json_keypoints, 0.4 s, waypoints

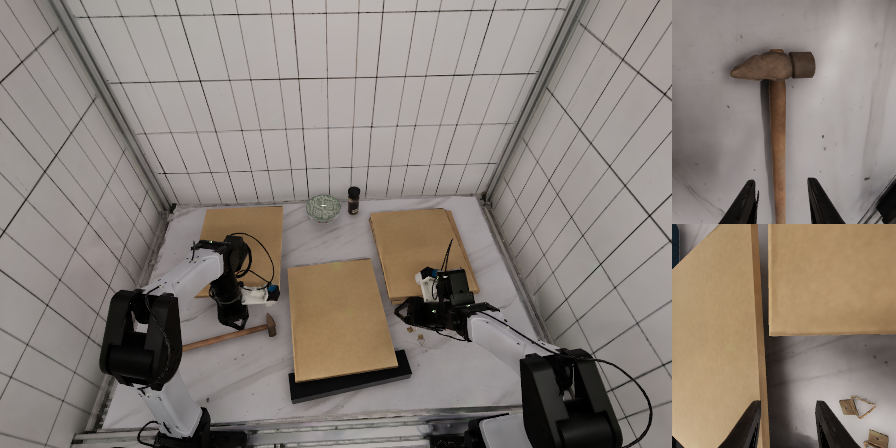R 302 -170 74, 38 54 -75, 6 -82 -56, 42. L 275 257 76, -14 -4 -99, -94 -29 15, 35. Camera -113 1 919, 65 1 -76, 2 -100 0
{"right": {"points": [257.1, -235.0, 164.4, 300.4, -144.3, 91.9, 304.4, -195.1, 57.0]}, "left": {"points": [292.8, 262.2, 194.4, 249.6, 248.9, 80.0, 301.2, 264.9, 71.7]}}

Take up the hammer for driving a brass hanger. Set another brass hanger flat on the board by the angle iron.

{"right": {"points": [239.7, -228.7, 174.9, 275.2, -174.2, 69.4, 274.4, -234.9, 56.1]}, "left": {"points": [293.2, 262.6, 194.5, 250.3, 248.8, 80.1, 301.4, 264.9, 71.8]}}
